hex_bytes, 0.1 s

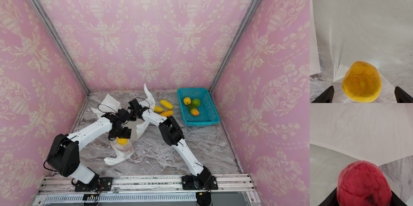R -215 844 571, -62 69 37, 6 -42 90, 61. L -218 798 366, -1 100 9, 100 2 -3, 88. Camera 880, 0 77 63, 100 0 0

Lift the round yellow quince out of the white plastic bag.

81080980080080080069D7CC7F08A48067F47FC0BB
